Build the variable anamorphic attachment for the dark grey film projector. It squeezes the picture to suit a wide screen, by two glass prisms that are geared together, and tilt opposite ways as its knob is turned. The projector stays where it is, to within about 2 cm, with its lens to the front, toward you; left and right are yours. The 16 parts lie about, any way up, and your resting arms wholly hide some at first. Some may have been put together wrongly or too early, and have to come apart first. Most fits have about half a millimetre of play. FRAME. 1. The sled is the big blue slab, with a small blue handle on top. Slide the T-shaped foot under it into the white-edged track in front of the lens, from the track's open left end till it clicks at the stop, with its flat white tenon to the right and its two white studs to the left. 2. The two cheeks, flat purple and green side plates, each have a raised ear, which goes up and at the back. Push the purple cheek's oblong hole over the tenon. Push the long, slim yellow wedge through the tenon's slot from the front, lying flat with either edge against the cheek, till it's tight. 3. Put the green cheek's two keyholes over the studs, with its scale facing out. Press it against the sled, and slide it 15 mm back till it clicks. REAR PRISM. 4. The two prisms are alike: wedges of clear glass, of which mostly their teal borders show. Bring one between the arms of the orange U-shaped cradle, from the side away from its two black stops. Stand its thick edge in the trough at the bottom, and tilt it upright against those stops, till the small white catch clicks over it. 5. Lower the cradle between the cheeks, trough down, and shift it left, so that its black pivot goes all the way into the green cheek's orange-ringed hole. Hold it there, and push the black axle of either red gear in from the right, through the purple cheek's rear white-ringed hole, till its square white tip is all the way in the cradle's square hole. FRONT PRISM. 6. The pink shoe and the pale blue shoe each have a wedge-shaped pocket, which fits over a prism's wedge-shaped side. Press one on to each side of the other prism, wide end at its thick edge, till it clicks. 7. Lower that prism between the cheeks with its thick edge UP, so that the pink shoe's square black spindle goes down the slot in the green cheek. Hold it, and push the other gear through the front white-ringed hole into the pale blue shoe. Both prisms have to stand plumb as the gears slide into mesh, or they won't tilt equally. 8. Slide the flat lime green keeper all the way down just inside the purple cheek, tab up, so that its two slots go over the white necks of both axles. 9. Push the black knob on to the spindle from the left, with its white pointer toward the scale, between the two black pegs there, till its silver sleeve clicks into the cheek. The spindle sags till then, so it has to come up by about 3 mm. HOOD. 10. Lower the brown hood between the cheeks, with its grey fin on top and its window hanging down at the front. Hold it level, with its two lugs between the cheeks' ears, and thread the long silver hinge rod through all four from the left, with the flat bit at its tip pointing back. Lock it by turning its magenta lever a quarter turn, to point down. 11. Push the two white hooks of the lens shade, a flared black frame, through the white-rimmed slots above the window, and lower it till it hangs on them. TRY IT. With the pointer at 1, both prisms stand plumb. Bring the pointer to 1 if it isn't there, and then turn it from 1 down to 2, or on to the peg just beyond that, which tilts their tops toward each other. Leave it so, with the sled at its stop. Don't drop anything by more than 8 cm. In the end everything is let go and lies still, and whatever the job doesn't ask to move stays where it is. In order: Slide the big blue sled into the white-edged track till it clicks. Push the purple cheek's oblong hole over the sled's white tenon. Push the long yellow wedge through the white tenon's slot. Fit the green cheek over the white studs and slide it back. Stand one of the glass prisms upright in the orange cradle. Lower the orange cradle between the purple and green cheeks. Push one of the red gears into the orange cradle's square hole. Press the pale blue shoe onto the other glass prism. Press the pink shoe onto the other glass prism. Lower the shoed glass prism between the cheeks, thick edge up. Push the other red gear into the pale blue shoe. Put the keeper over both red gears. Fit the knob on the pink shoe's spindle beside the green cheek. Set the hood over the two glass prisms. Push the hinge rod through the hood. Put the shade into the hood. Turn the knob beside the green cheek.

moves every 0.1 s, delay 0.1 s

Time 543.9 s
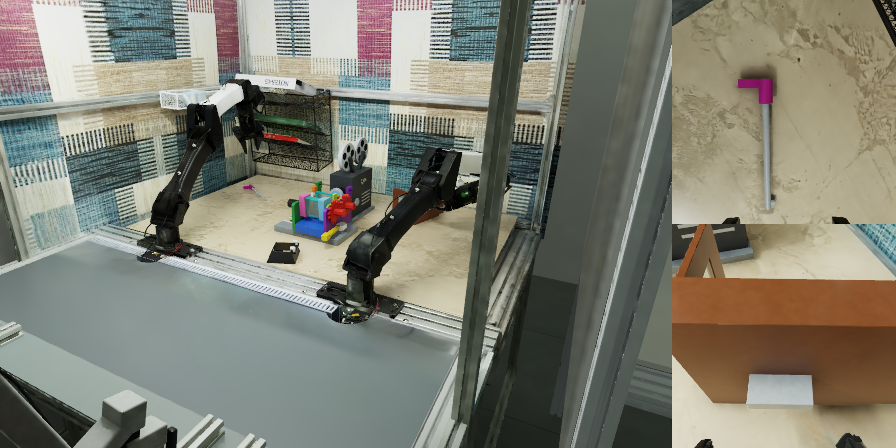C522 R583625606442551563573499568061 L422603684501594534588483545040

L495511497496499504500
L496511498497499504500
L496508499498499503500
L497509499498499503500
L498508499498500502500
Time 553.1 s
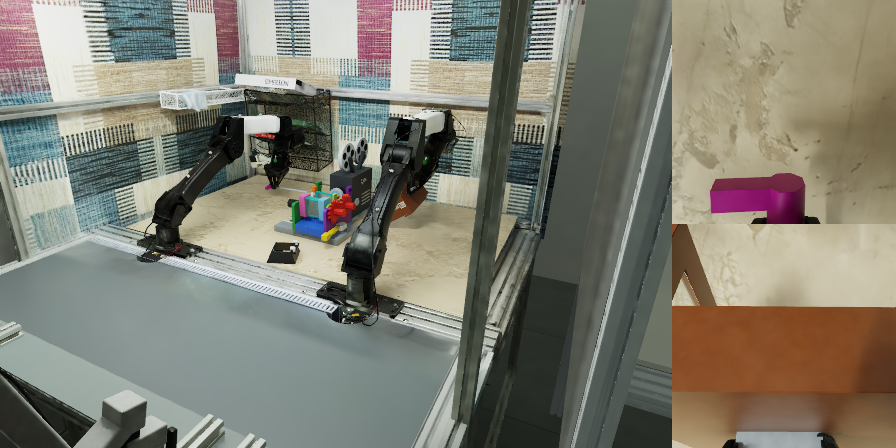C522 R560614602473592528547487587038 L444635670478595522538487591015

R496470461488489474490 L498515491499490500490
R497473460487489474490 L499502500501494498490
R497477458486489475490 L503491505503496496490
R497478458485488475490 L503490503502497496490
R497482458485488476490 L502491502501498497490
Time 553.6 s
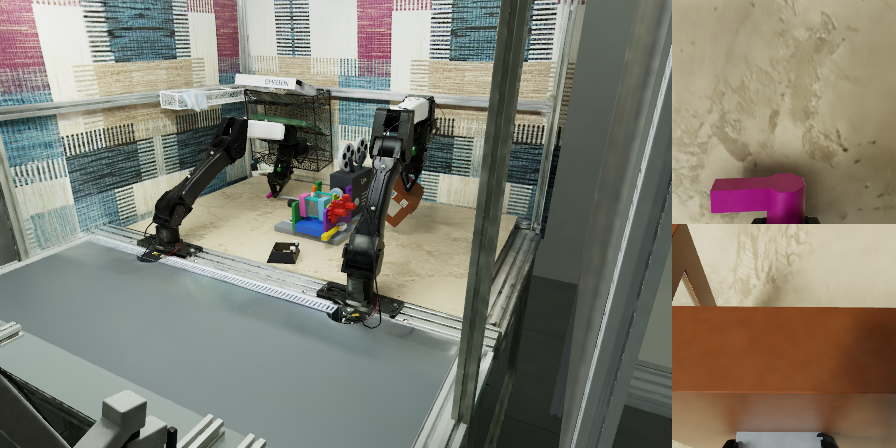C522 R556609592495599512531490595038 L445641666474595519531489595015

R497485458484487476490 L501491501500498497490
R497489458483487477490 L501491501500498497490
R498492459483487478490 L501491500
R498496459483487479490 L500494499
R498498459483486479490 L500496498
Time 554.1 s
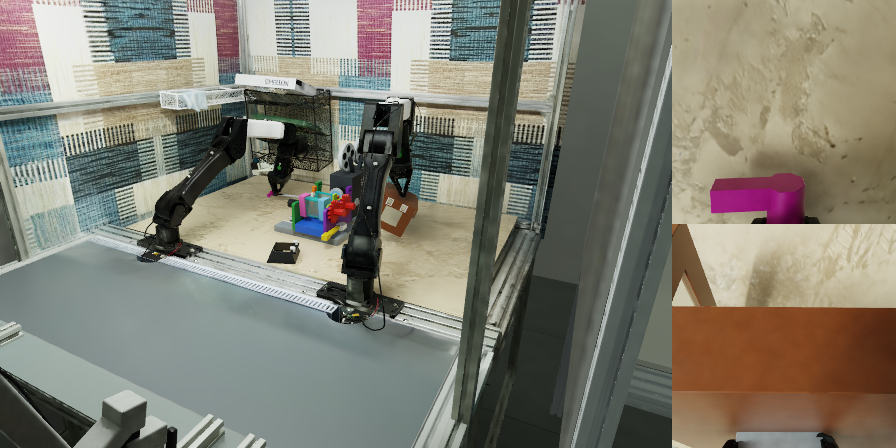C522 R551611580514599492514507599038 L445640667475595520529487595015

R499497461484486479490 L500497498
R501495464485485479490 L501498499
R503494466487484479490
R505493468488484479490
R508489476492488483490
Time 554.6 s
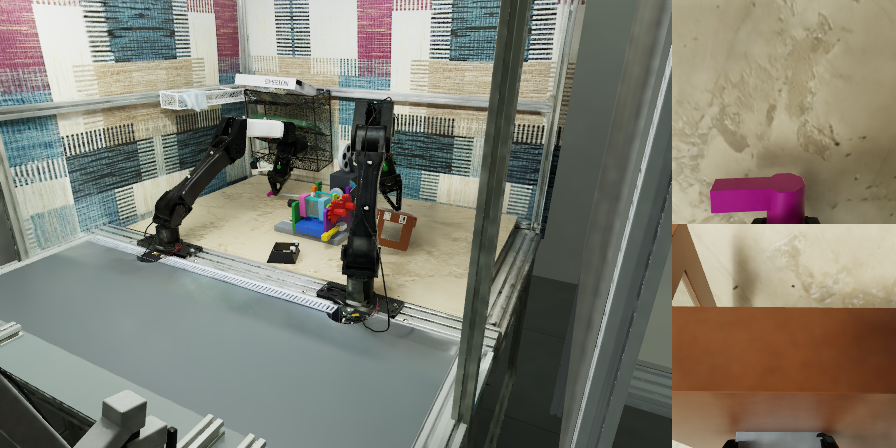C522 R546618567533590473499529596038 L445639666476595519528489595015

R509489481494489484490
R510490484495490485490
R509491482495490486490
R508490484496490487490
R509487487497491489490
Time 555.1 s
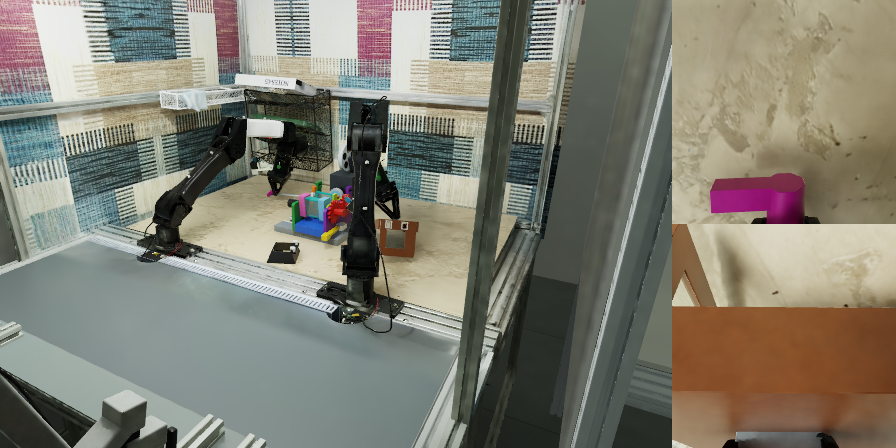C522 R545623561545583468493539592038 L445639666476595519528489595015

R509487490499493490490
R510488492500495492490
R509490493500495492490
R509490493500496493490
R509488493500496493490
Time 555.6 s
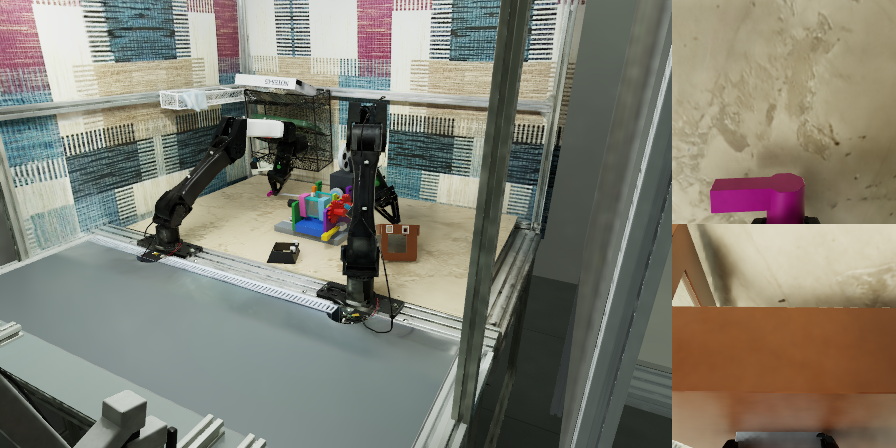C522 R545625559549581468491541591038 L445639666476595519528488595015

R508486493500496493490
R508486493500496493490
R508485493500496494490
R508485494500496494490
R508485494500496494490
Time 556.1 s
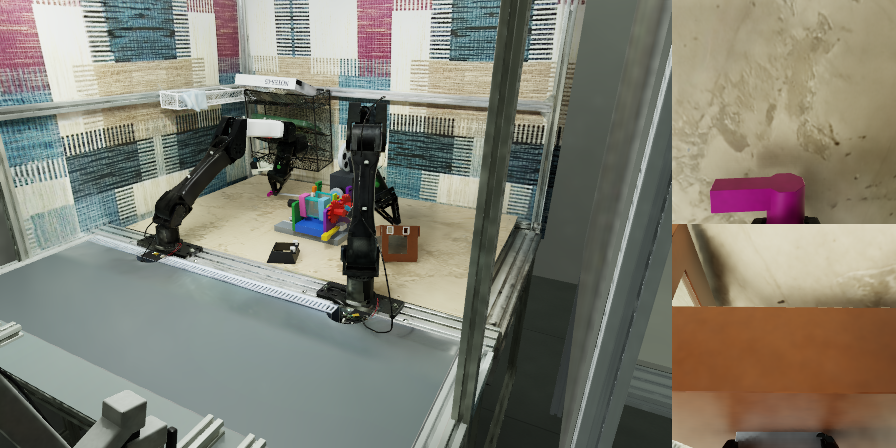C522 R545625559550581468491541591038 L445639666476595519528488595015

R507486494500497494490
R505489496500497496490
R503494497499498497490
R502498497
R500500497
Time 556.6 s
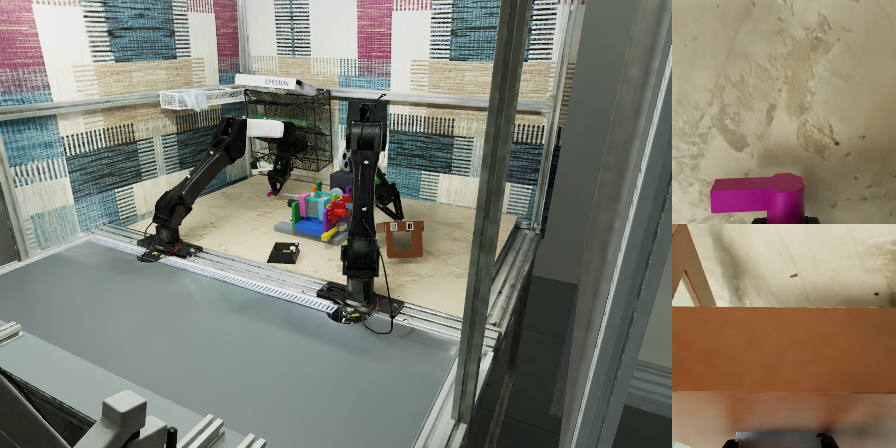C522 R547622558555579472490540591038 L445639666476595519528488595015

R500500498
R499500498
hold
hold
hold
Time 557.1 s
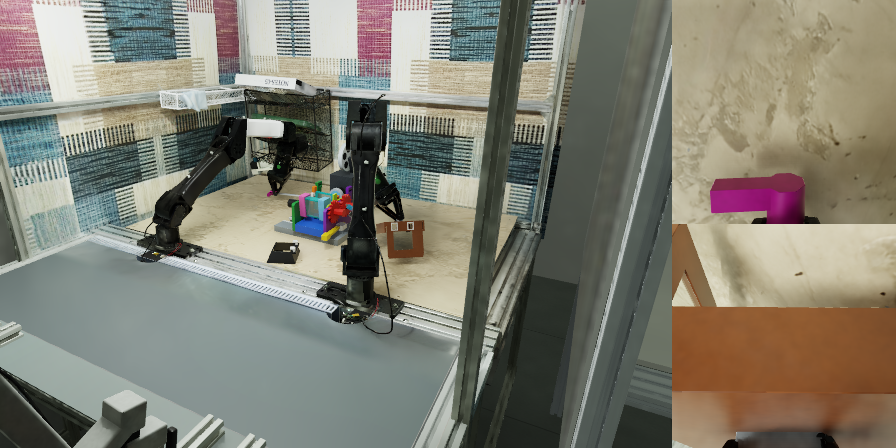C522 R547622558555578471490541591038 L445639666476595519528488595015

hold
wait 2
R499504500 L500503500
R499506500 L500505500
R499509500 L500508500
R499511502 L499511498
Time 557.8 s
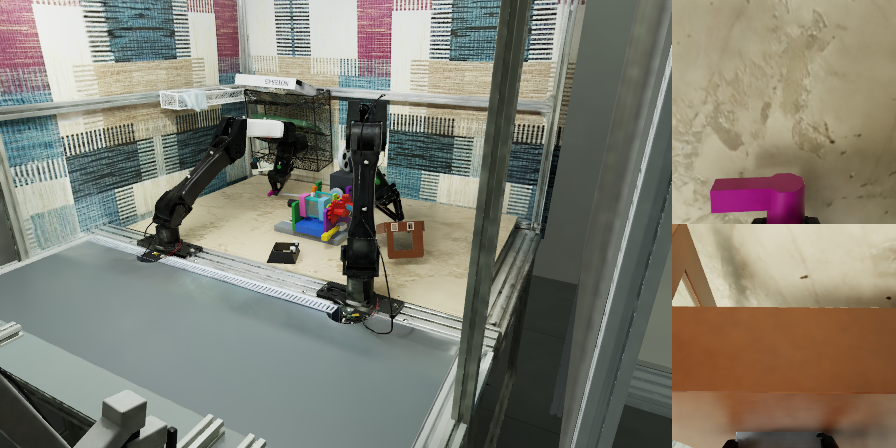C522 R547622557555578470490542590038 L445639667476595520528487595015

R499510504 L498510498
R499511505 L498510498
R500513505 L499509498
R500513505 L498509497
R500511505 L498507497
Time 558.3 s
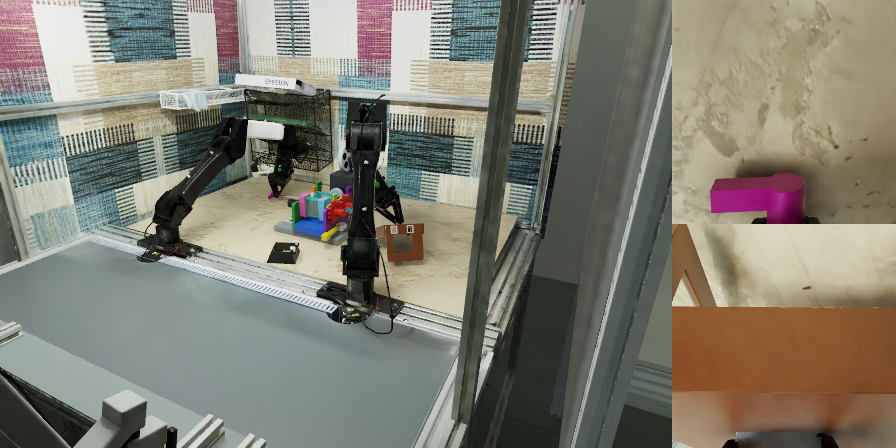C522 R547624556555577470490543590038 L446642667477595520528487595015

R500509505 L498504498
R500508505 L498503498
R500508504 L498503497
R500508505 L498503497
R500507504 L498502497
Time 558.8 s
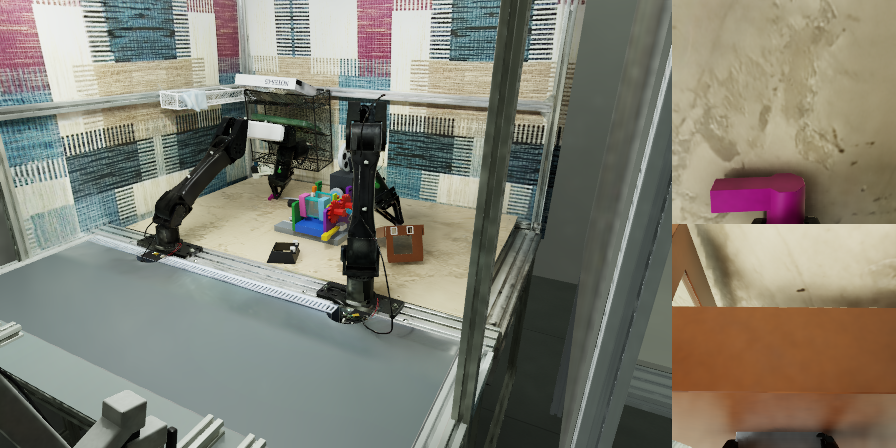C522 R547625557556578471490541590038 L446643667476595520528487595015

R500506502 L498501498
R500505501 L498501498
R499503500 L498501498
R499502500 L498501498
L498501498
L498501498
L498501498
L499501498
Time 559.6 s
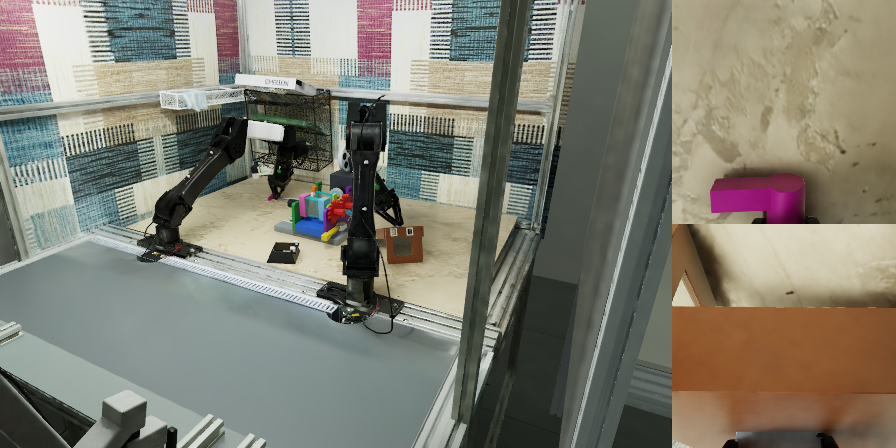C522 R547626558556578471490541591038 L445643667476595520528487595015

hold
L499501499
hold
hold
hold
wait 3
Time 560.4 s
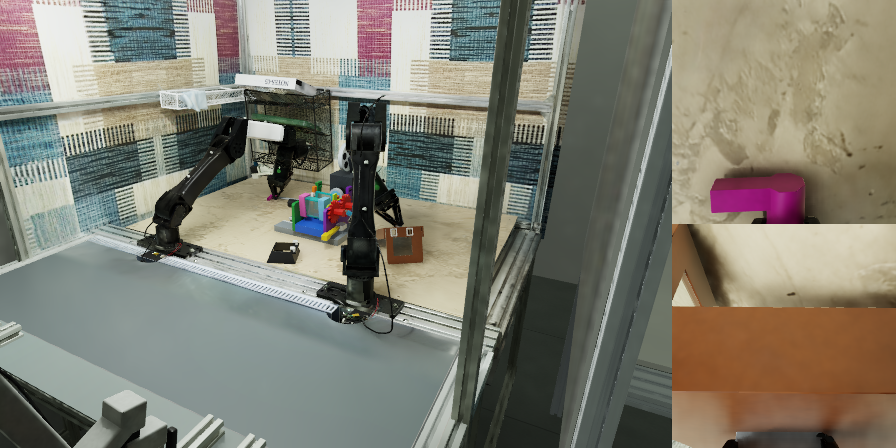C522 R547626557556578471490542590038 L445643666475595519528489595015

L501501501
L502501501
R501500500500501501516 L502501502501501500516
R501500500500501501516 L502501502501501500516
R501500500500500500512 L501501502501501500513
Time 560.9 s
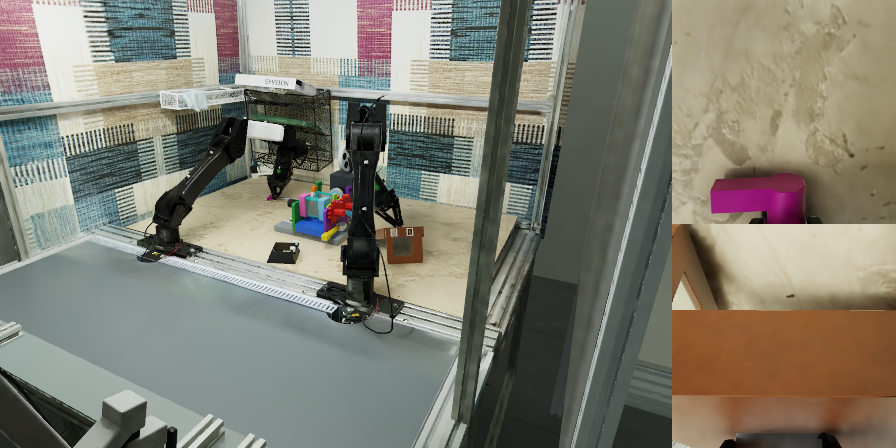C522 R547627557555578470490542590046 L445643666475595518528489595023

R501497500 L501501501
R501497500 L501501501
R501497500 L502500502
R501497500 L502498502
R501497500 L502498502
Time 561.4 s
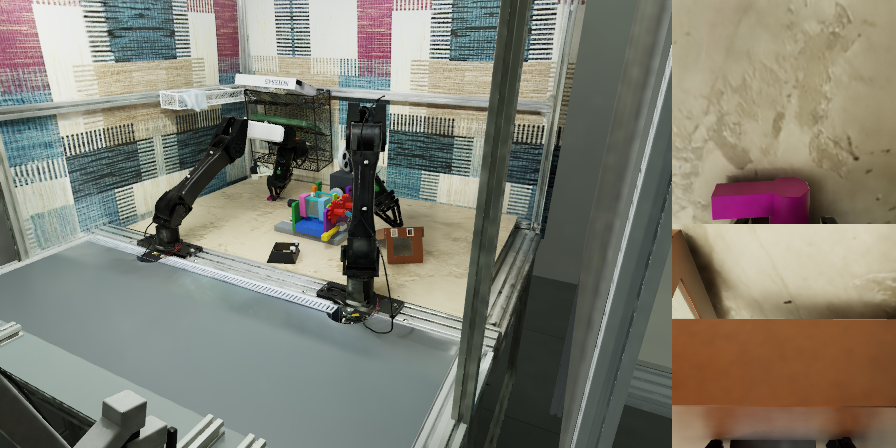C522 R547627557555578470490542590052 L445644666475595518528489595030

R501497500 L502498502
R501497500 L501498501
R500497500 L501498500
R500497500 L501498500
R501497500
R501497500
R501498500
R500498500
R501498500
R501498500
R501498500
hold
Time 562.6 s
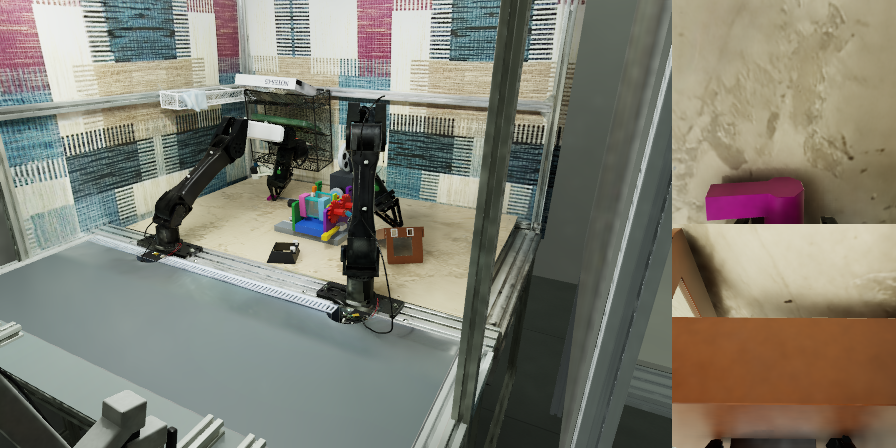C522 R547627558555578470490542590052 L445644666475595519529488595030

hold
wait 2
R494490503502503500500 L502488498499502499500
R488481506504505501500 L505477495497505499500
R489479504508512502500 L501478494493511499500
R490483499510518503500 L496487492488516500500
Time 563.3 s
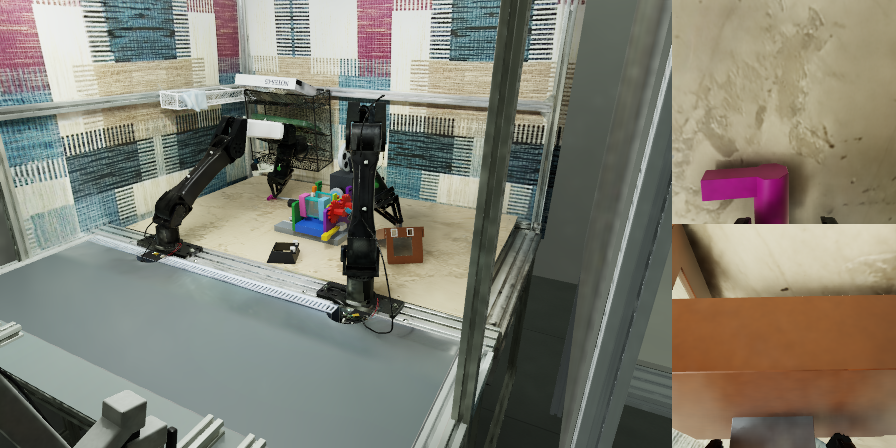C522 R546624559555579472492538592052 L446639668477595522531486594030

R493491492511522505500 L492502487483521501500
R494494491512524506500 L491507487482523500500
R495496493513525506481 L490514488482524499526
R495496494514526506481 L491516489482524498526
R494498495513526506490 L493515489483525497513
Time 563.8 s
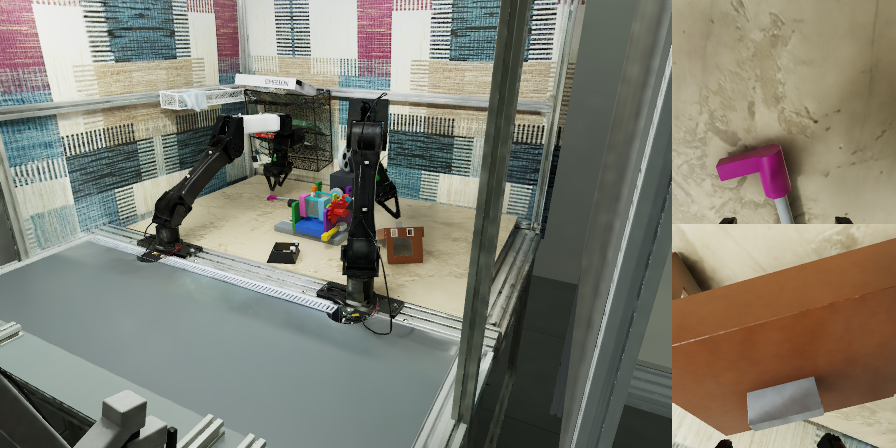C522 R545620559546585473513524596039 L445634667483597515553496585049

R494498496513526506500 L495515489483526496500
R494499497514526506500 L496514490484526495500
R494499497514526506500 L496514491485526495500
R494500498514526507500 L496516491486526494500
R494501499514526507500 L496517490486526494500
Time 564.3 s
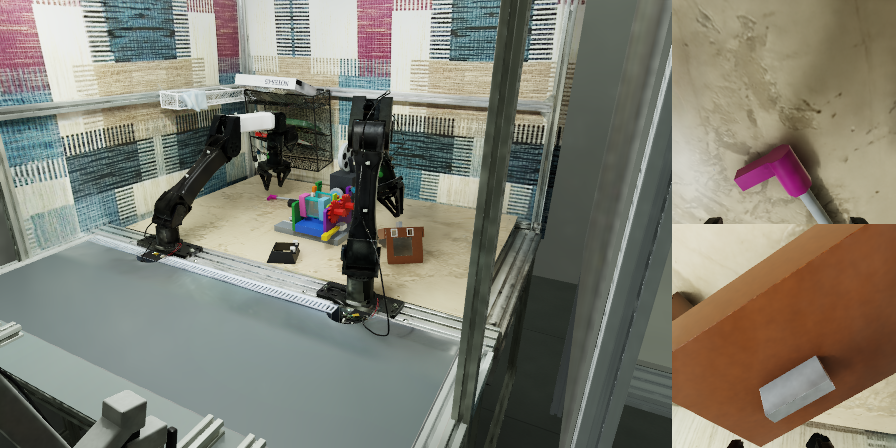C522 R546617557535590475540510591034 L443633665492599506576502565055

R494502501514526507500 L497518490486526493500
R494502503515526507500 L497517489486526492500
R494501504515527507500 L497516490487526491500
R494500505515527508500 L498516491488526490500
R494500506515527508500 L498515492489526490500
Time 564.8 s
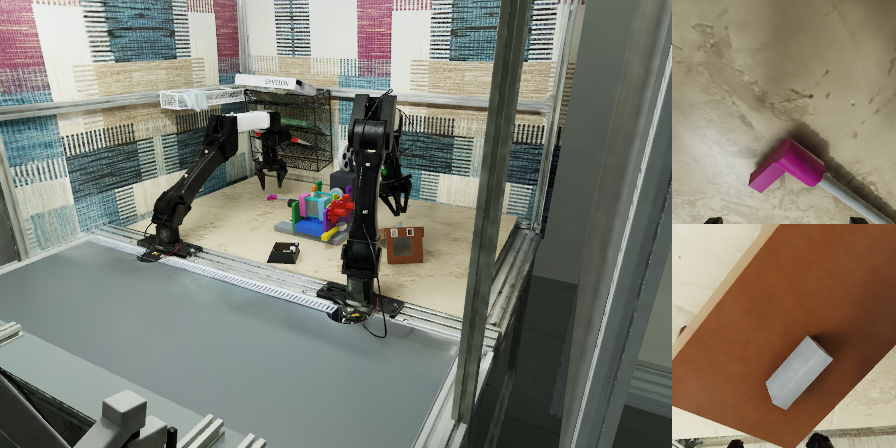C522 R547616555524595481564499577034 L442634664501600498592500539055

R494500506514526508500 L499514492489526489500
R494499507514526509500 L499514493490526488500
R494498508514527509500 L499516492491526488500
R494498508515527509500 L498518491491526488500
R494497508515527509500 L499519491491525487500
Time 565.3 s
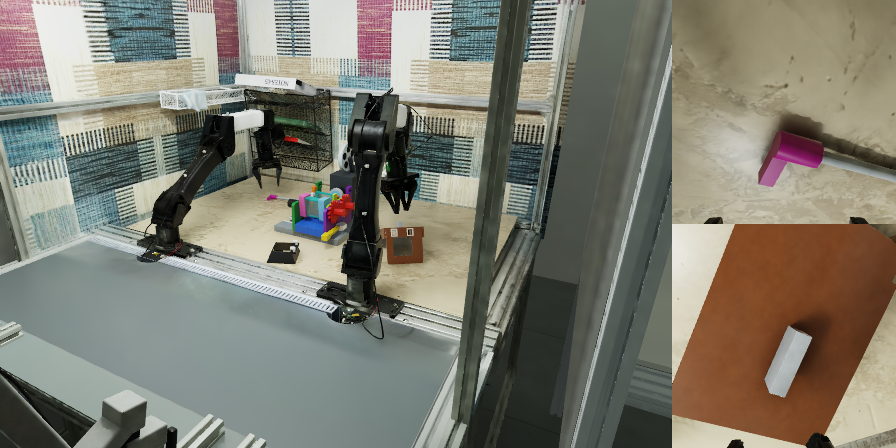C522 R547614555514598489584494553034 L440632664511599492599490509055

R495496509515526510500 L500518491492525487500
R496495511515526510500 L500518492493525486500
R496495511514526510500 L500519492493525485500
R495495511514526511500 L500519492494524485500
R495497511511519509500 L501520492493517489500
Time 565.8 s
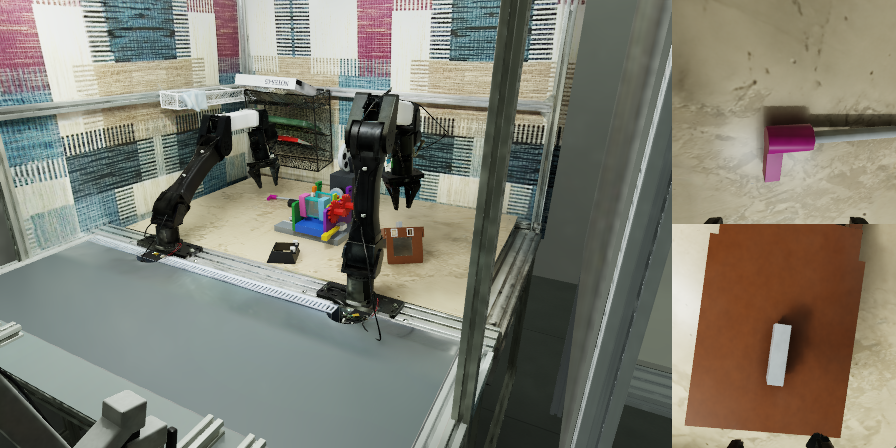C522 R548611554506600500597495525034 L439631664521597486595476480055

R495499511509513507500 L502520492493511492500
R495501512506507505500 L503520492493506495500
R495502511505504504500 L504519494493503496500
R496502510505503504500 L503518494493501497500
R497502510505503503500 L503518494493500497500
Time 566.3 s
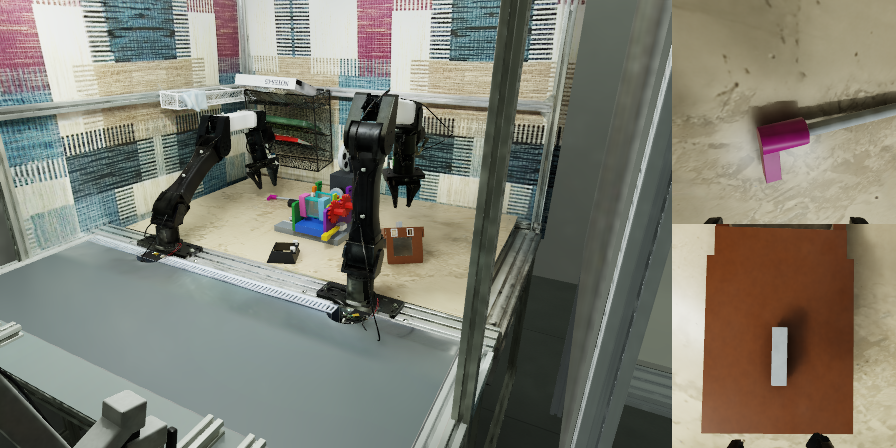C522 R548610555502600505599498513034 L439632663525595482590470468055

R497502509504502503500 L501515495494499498500
R499501506503501502500 L500510497496499499500
R499500504 L500505499
L500502500
hold
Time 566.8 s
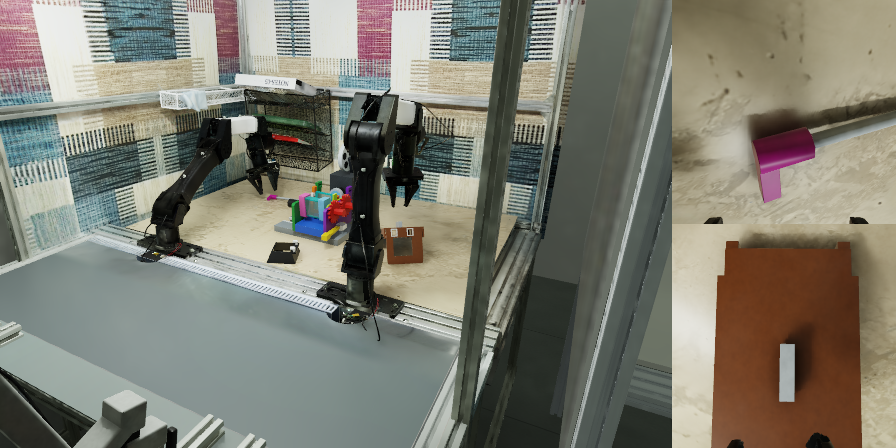C522 R546610557499600509599500511034 L440637662527593477589467470055

hold
hold
L499500501501506496500
L498500501502513491500
L498500501504518487500
L497500501504520485500
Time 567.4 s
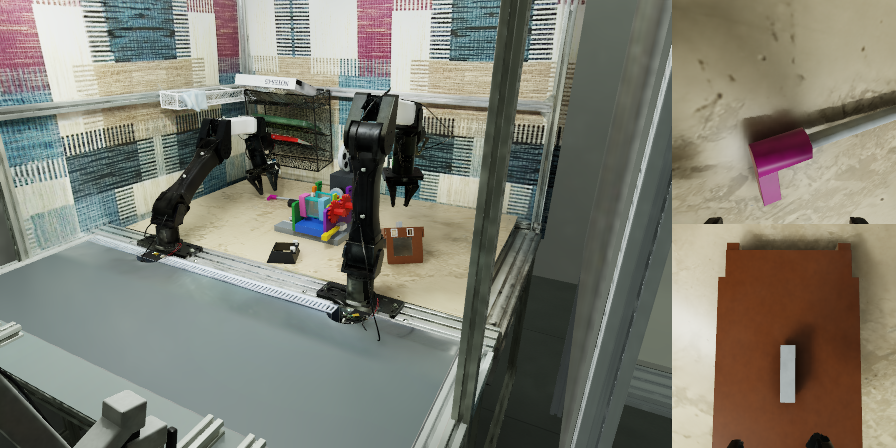C522 R546610557499600509599500511034 L439637662530592476586463465055

L499500500505521484500
L501498502507522483500
L502500501508522482500
L501501500508522482500
L501502501509522482500
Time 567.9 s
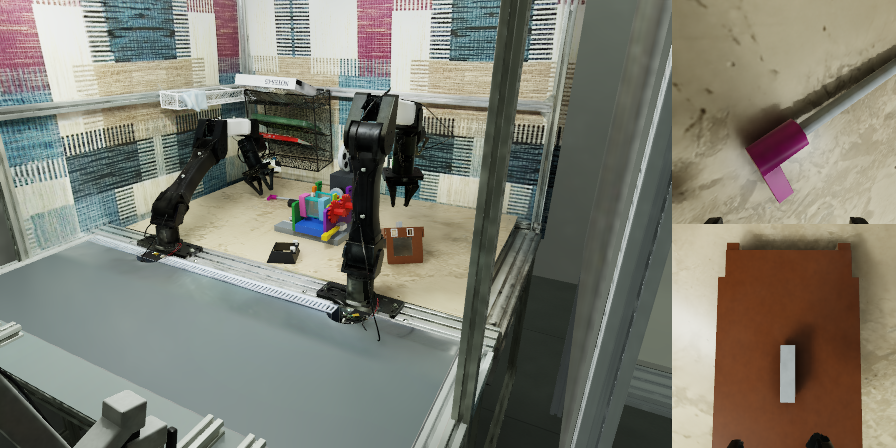C522 R546610557499600509599500511034 L437637662540587472567451444055

L502499503511521481500
L502500503512521480500
L502501502512520480500
L502499504513520480500
L502497505514519479500
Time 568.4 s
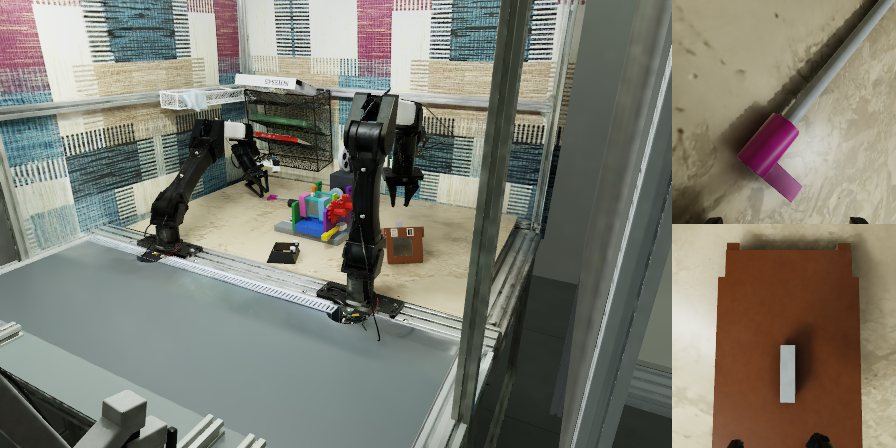C522 R546610557499600509599500511034 L436639662551581470541447426055

L502496505515518479500
L501498505515518479500
L501498504516517480500
L501497504517516480500
L501497504517516480500
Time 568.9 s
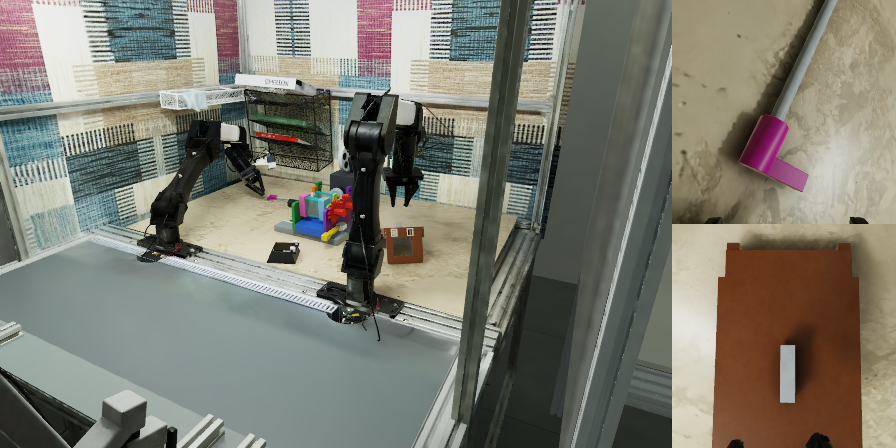C522 R546610557499600509599500511034 L434639664561573470513453413055

L501494505519515479500
L501492507520514479500
L500494506519514479500
L500492506521513479500
L499492506521512480500
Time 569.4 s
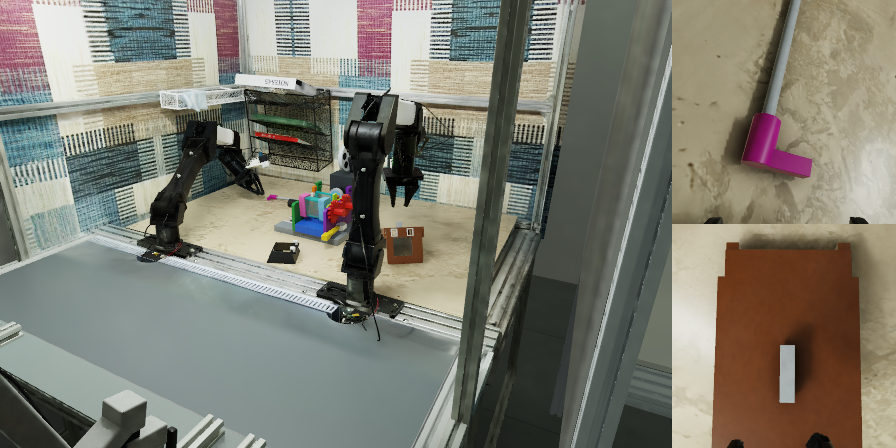C522 R546610557499600509599500511034 L433639665571564473489471405055

L499494505521512480500
L499492506522511480500
L501492504516508485500
L502495502510505490500
L504497500505503494500
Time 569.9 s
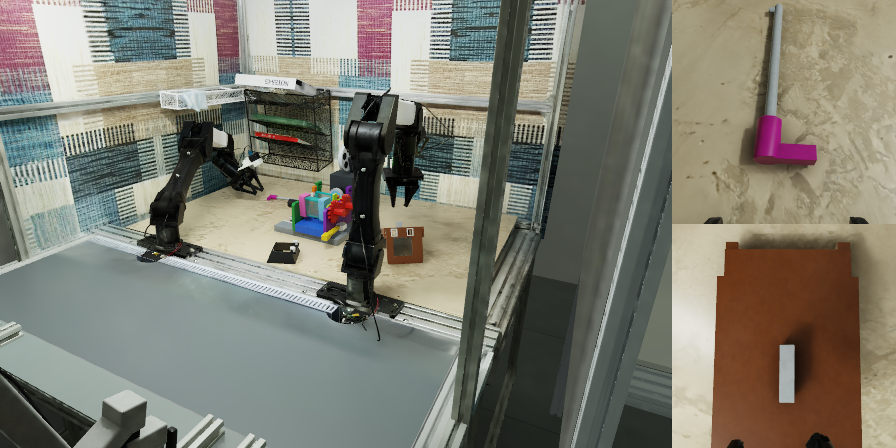C522 R547610557499600509599500511034 L431637667579556477474496403055

L504498499502501495500
L504498499501500496500
L504499499500500497500
L503497500
L502497501
